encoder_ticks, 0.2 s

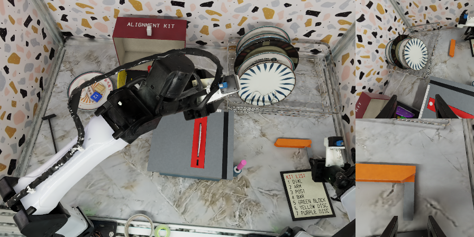R joints -40 80 31 -9 -25 -35, 277 -443 43, 66 2 -75, 5 -100 2, 37. L joints -45 95 107 -41 8 34, 320 -48 372, 52 -70 -48, -84 -32 -44, 48. Camera -7 22 887, 43 2 -90, 8 -100 1
1594,2958,2405,1941,1759,1644,37,1534,3133,3265,1578,2135,2429,48

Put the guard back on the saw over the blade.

1621,3010,2391,2019,1780,1675,37,1535,3135,3270,1574,2136,2430,48
